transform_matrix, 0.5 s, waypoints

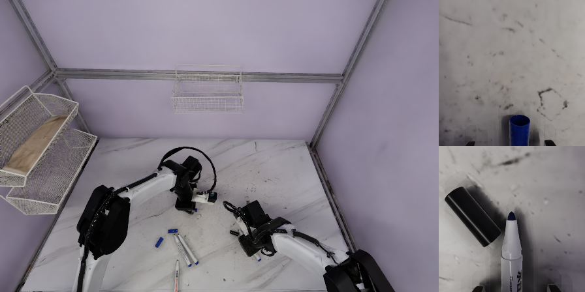R 237 -178 14, 22 14 -96, 54 -84 0, 40. L 373 37 24, -1 -19 -98, -99 11 -1, 40. Camera -43 -49 823, 68 -3 -73, -1 -100 2
right matrix: 0.813 0.539 0.222 0.237 0.519 -0.843 0.144 -0.178 0.264 -0.002 -0.964 0.014; gripper: 0.040
left matrix: -0.108 -0.994 -0.011 0.373 -0.976 0.108 -0.187 0.037 0.187 -0.010 -0.982 0.024; gripper: 0.040

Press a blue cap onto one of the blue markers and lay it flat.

right gripper: 0.041
left matrix: -0.098 -0.995 -0.011 0.374 -0.980 0.098 -0.171 0.043 0.171 -0.006 -0.985 0.015; gripper: 0.041
